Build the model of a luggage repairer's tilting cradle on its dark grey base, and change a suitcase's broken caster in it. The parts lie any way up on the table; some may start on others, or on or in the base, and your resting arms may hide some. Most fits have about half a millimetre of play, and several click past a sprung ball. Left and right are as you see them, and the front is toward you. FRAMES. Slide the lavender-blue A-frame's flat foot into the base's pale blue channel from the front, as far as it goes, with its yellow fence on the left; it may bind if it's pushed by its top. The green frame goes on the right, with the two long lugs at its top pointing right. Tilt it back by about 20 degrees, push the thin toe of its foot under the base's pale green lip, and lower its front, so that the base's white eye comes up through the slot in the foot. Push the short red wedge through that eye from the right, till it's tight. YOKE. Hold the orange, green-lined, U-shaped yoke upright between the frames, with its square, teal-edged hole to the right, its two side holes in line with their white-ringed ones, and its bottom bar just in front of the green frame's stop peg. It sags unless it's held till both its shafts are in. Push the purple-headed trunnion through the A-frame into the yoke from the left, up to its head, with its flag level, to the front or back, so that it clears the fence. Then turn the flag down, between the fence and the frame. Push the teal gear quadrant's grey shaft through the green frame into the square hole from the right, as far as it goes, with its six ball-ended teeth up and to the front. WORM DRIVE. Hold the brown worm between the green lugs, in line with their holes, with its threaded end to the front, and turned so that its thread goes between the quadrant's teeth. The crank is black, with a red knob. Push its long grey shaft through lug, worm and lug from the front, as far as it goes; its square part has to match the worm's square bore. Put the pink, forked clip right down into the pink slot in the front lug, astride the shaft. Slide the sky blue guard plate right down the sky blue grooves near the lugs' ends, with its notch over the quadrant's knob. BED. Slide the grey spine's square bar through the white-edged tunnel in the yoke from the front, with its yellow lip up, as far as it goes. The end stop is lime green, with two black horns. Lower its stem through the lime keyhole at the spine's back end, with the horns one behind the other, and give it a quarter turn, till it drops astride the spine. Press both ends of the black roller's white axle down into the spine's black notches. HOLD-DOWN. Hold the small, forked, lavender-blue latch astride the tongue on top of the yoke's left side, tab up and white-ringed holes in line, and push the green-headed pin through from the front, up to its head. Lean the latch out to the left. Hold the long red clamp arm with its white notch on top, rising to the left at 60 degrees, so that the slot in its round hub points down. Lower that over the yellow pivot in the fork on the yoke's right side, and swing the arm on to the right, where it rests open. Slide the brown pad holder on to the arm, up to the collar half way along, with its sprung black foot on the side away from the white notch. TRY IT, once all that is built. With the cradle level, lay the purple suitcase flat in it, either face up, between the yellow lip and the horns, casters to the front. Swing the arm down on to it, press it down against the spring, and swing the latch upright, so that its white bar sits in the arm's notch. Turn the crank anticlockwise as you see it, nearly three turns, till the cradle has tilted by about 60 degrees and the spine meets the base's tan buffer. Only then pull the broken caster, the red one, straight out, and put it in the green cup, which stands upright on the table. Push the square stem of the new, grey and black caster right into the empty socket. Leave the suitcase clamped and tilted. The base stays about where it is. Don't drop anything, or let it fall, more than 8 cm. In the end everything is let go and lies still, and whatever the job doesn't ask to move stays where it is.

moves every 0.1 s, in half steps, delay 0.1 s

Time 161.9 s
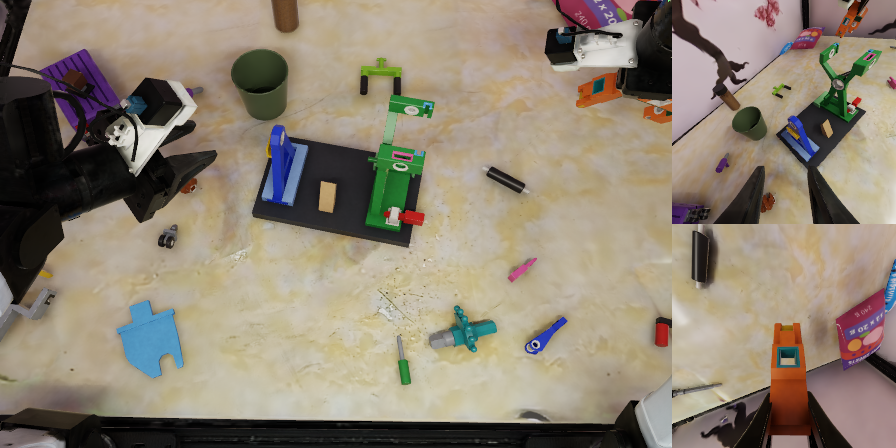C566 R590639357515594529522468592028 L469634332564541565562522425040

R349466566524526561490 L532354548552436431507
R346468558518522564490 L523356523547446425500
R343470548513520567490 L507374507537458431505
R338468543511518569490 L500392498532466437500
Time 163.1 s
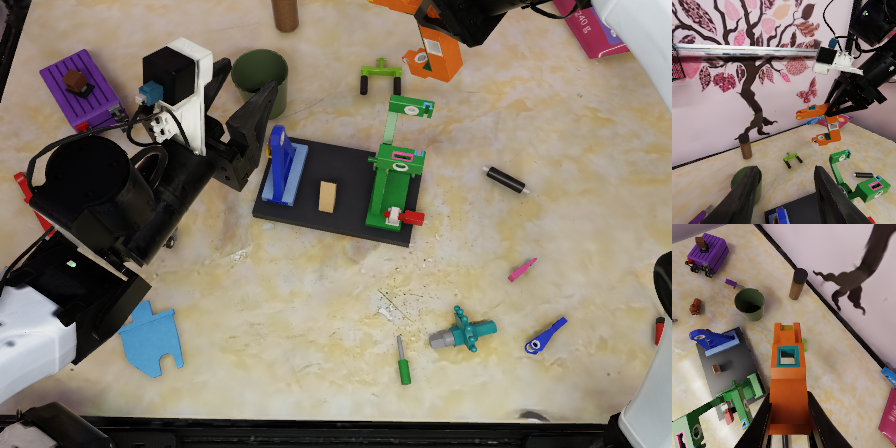C566 R526615364453575547564492577028 L484611336549495587587502451050

R333452473479490571490 L486480500507492493500
R336450465477486570490 L490486499505494495500
R352452459476484562490 L494494501
R363454455475482558490
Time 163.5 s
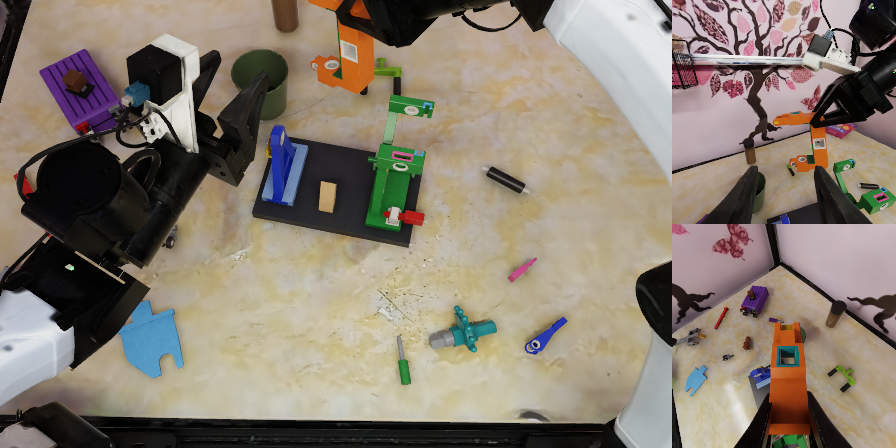C566 R505608357433563539561517577028 L482608336545490589589501455050

R384462460478482549490
R399466465481482543490 L502504500
R420476474486484534490 L502504500
R433484480491486527490 L502504500
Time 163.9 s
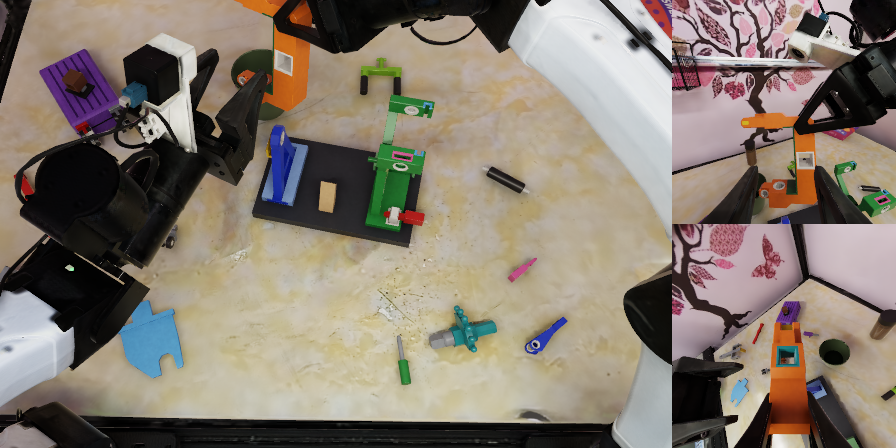C566 R491603349421554529553536577028 L482607336545489589589500455050

R451492492495488521490 L502506500
R462498499498488516490 L502506500
R468502504500490514490 L502504500
R471502506502490514490
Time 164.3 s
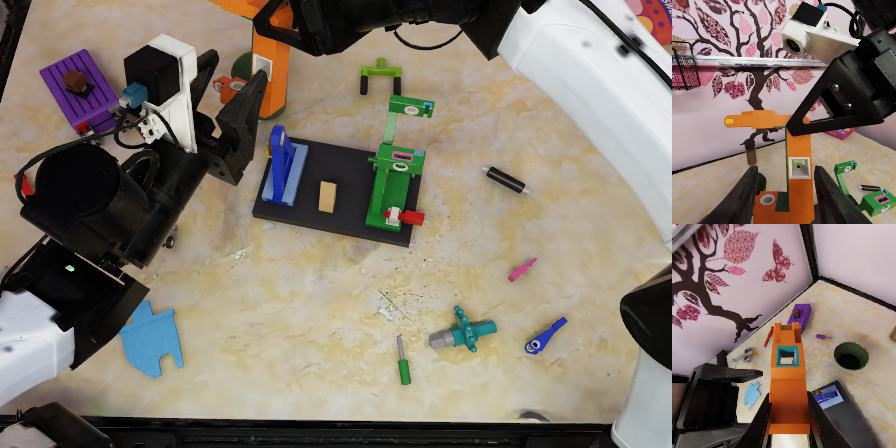C566 R488601347418551526550541576028 L482608336545489589589501455050

R471502506502490514490
R471502506502490514490
R472504506504490512490
R479506507503492508490
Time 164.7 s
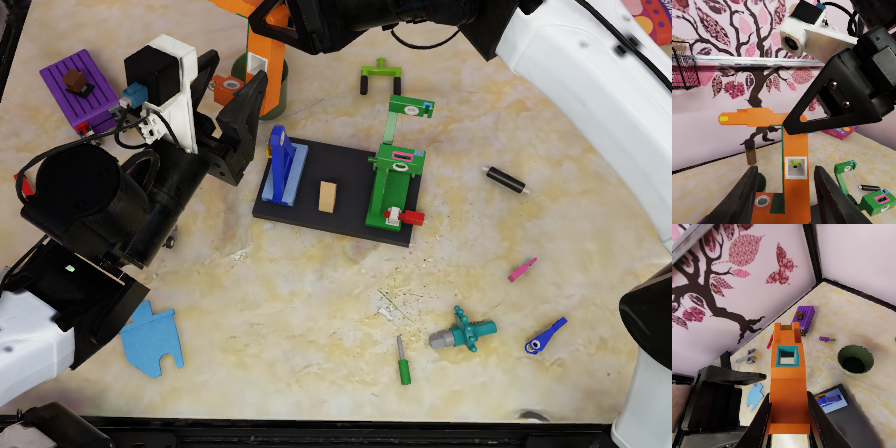C566 R486601347416549524547543577028 L482608336545489589589501455050

R484502504503496506490
R492494503
R498490500
R500490500
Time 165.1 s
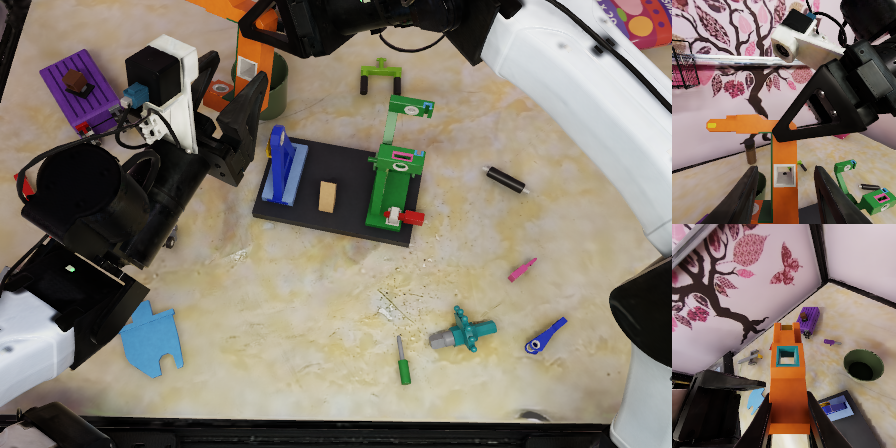C566 R484602348414546522544544578028 L482608336545490589589501455050

R502494500
R504496499
R504496498
R502496498
R504496498
R502496498
R504496499
R504496499
R504496499
R504498499
hold
R502498500
R502498500
R502496500 L502498512
R502496500 L503498522498500498500
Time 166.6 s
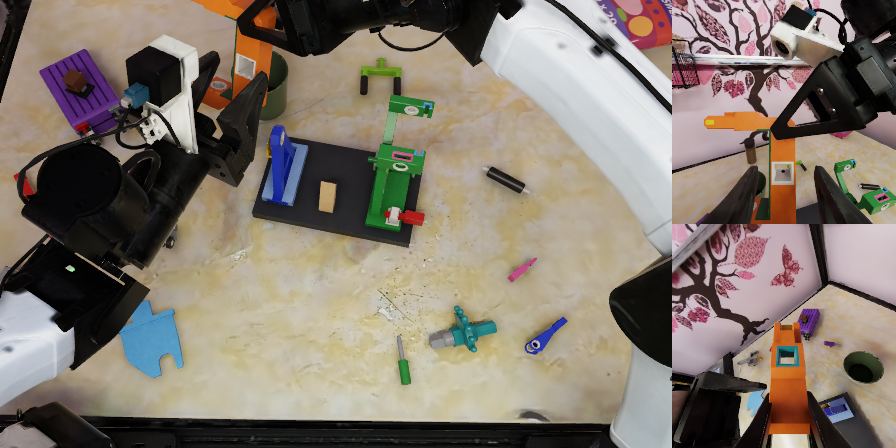C566 R484602348414546523544544578028 L482608336545490589589501455050

R502496498 L504496530
R502494500 L505488522
R500494500 L502484518
R500494498 L504484518
